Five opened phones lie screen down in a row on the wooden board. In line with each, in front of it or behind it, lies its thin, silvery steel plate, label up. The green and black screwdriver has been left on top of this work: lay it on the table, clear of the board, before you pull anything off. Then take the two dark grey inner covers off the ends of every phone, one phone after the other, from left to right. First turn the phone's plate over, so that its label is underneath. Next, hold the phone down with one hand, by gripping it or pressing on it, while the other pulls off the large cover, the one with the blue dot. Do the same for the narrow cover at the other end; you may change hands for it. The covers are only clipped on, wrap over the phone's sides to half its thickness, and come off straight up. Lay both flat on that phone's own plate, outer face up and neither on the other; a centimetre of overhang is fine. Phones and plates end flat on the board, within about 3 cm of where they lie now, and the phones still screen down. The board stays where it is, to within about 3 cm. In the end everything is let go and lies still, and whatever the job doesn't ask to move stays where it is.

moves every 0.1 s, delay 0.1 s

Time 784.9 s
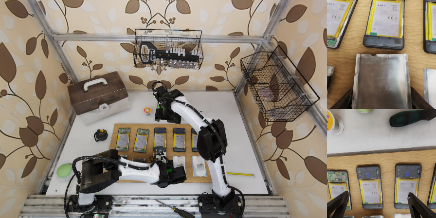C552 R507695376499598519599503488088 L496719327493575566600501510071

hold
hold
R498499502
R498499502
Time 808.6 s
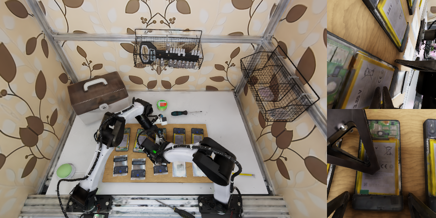C552 R496720348502581559600500498088 L494718358557559443530421447002

R500504498 L482554503509507516500
R500498498 L482554503509507516500
R500493498 L482554503509507516500
R500494498 L482554503509507516500
R500496498 L482554503509507516500
R499496498 L482554503509507516500
R499496499 L482554504509507516500
R500496498 L482554503509507516500
R500496498 L482554503509507516500
R500496498 L482554503509507516500
R500496498 L482554503509507516500
R499496499 L482554503509507516500
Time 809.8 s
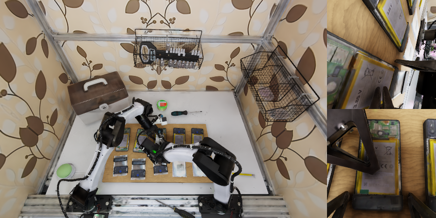C552 R496720348502581558600499498088 L494718358557559443530421447002

R499496499 L482554503509507516500
R499496500 L482554503509507516500
R499496501 L482554503509507516500
R499496501 L482554503509507516500
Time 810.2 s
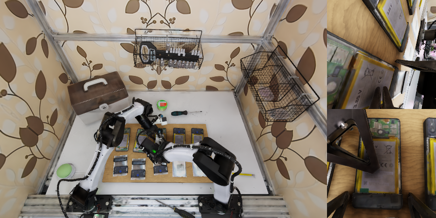C552 R496720348502582557600499498088 L494718358557559443530421447002

R499496501 L482554503509507516500
R499496501 L482554503509507516500
R499496501 L482554503509507516500
R499496501 L482554503509507516500
R499497501 L482554503509507516500
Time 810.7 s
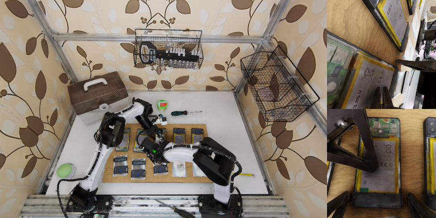C552 R496720347502582557600498498088 L494718358557559443530421447002

R499497501 L482554503509507516500
R499497502 L482554503509507516500
R499497502 L482554503509507516500
R498498502 L482554503509507516500
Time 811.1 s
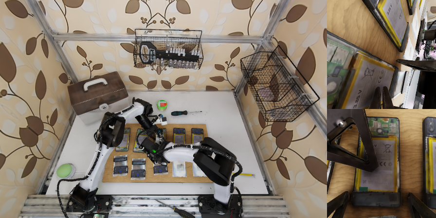C552 R496719347503582557600498498088 L494718358557559443530421447002

R499499501 L482554503509507516500
L482554503509507516500
L482554503509507516500
L482554503509507516500
L482554503509507516500
R499499501500500500460 L482554503509507516500
R500500501500500499460 L482554503509507516500
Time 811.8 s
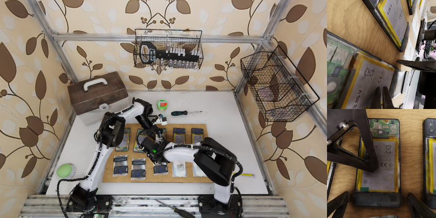C552 R496719347502582557600499498080 L494718358557559443530421447002

R500500501500501499460 L482554503509507516500
R500500501500501499460 L482554503509507516500
R501500501500500499460 L482554503509507516500
R501499501503500499490 L482554503509507516500
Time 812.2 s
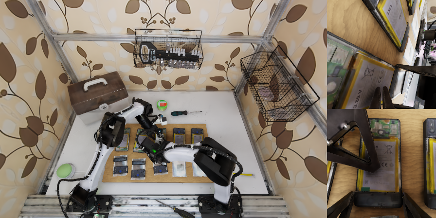C552 R496719347502582557600499498072 L494718358557559443530420447002

R500499501506500499490 L482554504509507516500
R500498501510501499490 L482554504509507516500
R502497502513501498490 L482554503509507516500
R502497502514501499490 L482554504509507516500
R502496503513501499490 L482554503509507516500
R502494503510501500490 L482554503509507516500
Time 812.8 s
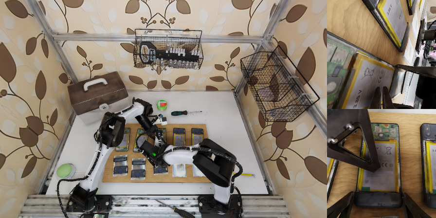C552 R496719347503577564600498498072 L494718358557559443530420447002

R502492503507501500490 L482554503509507516500
R502489503506501501490 L482554503509507516500
R502486503505501501490 L482554503509507516500
R502484503505501501490 L482554503509507516500
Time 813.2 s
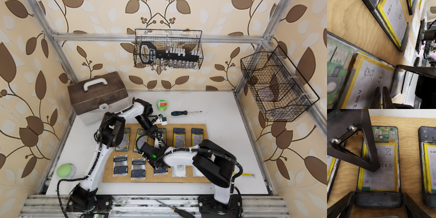C552 R496718347503575566600498498072 L494718358557559443530420447002

R502485502504501500490 L482554503509507516500
R502492500 L482554504509507516500
R502496499 L482554503509507516500
R501498499 L482554503509507516500
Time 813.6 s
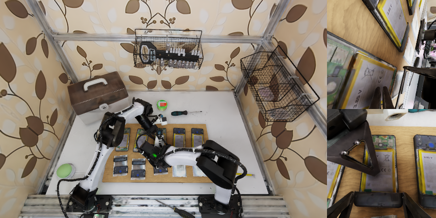C552 R496714348503573569600499497072 L494718358557559443530420447002

R501498499 L482554503509507516500
R500498499 L482554503509507516500
R500498499 L482554503509507516500
R500498499 L482554503509507516500
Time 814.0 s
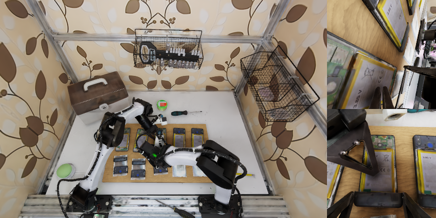C552 R496714348504573569600498497072 L494718358557559443530420447002

L482554503509507516500
L482554503509507516500
L482554503509507516500
L482554503509507516500
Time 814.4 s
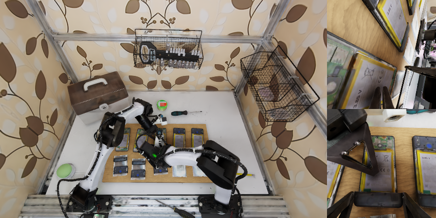C552 R496714348504572569600498497072 L494718358557559443530420447002

L482554503509507516500
L482554503509507516500
R500494500 L488538503507505512500
R500487500500500501490 L495522502505503507500
R500487496499499501490 L500510501503502503500
R501489491497498500490 L505499501502500500500
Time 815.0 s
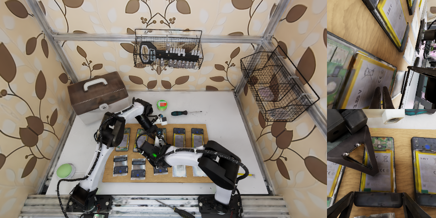C552 R496712348503572569600498497072 L494718358557559443530420447002

R502496482493496499490 L503494503
R502502474490494499490 L500490504
R499507470488493500490 L498480506503500502510
R498513467487492500490 L496471508503500502510
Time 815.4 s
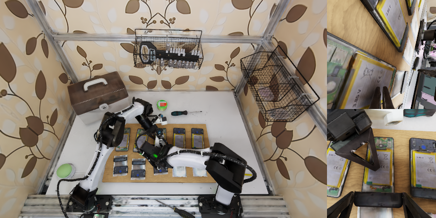C552 R496707344501574567600498501072 L494717358557559443530420447004

R498523470487493500490 L498468511507498503532
R498531474488495500490 L499469514510495505527
R501534483492497500490 L499469514512491506540
R502534491495499500490 L502461517515489506527
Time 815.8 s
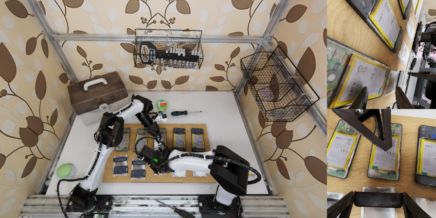C552 R495710337496579561600499508072 L494713360557561445533422447044

R503530494496500499490 L503461513514491503540
R503524495496500499490 L505467510512493502528
R502518495496500499490 L503480506508496501515
R502517495496500499490 L502488505506497502500
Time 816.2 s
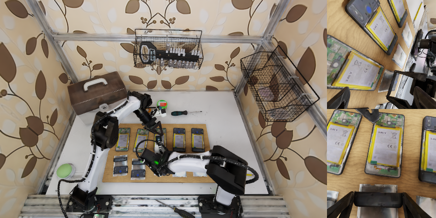C552 R495714336496579561600499509072 L494704362559566454539426445090

R503516495496500499490 L501490506506498501500
R503516495496500499490 L502490505507499501500
R503517495496500499490 L502489505507499500500
R503515496496500499490 L502489505507500500500
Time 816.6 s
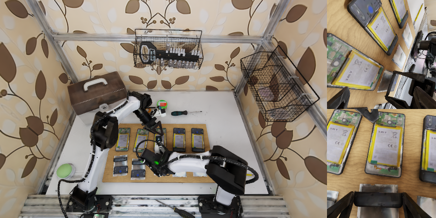C552 R495715336495580560600499509071 L494704362559566455541426446090

R502510497 L502488505507500500500
R500504499 L502489504506500500500
L502492502504500499500
L502497501
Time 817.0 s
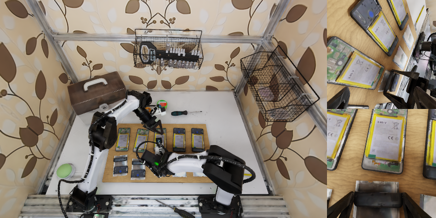C552 R496718334496582558600499509071 L494702363559569459542430443090

hold
L500503499
L500503499
L499503499
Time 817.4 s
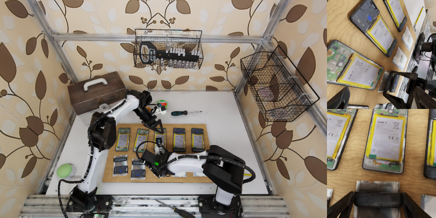C552 R496718334495582558600499509071 L495701364560569460541430441090

L499503499
L499503499
L499503499
L500502499
L500502499
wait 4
R501500500500500499514 L502501507502495502500
R501500500500500499512 L505501513504489504500
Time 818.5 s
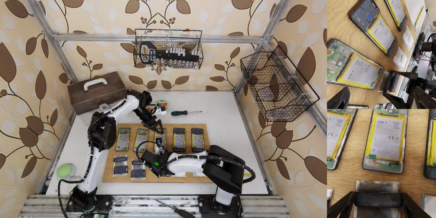C552 R496718334496582558600499509072 L494701363560569460542430442090

R501499500500500499510 L509498521504476505500
L512490528506465505500
R499490501 L514477530506454502500
R498481501501500501500 L515469533506446498500
